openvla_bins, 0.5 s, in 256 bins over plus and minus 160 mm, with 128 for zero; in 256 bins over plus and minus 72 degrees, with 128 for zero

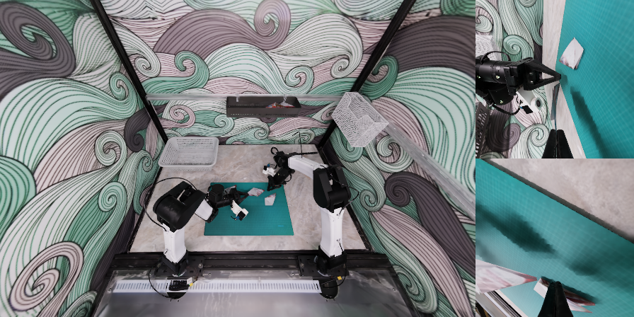R 180 178 852, -42 73 54, 81 4 58, 0. L 45 194 789, 89 -12 44, -24 71 67, 1. Camera 800, 0 -65 -76

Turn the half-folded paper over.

113 133 123 128 128 128 0 128 128 128 128 128 128 1
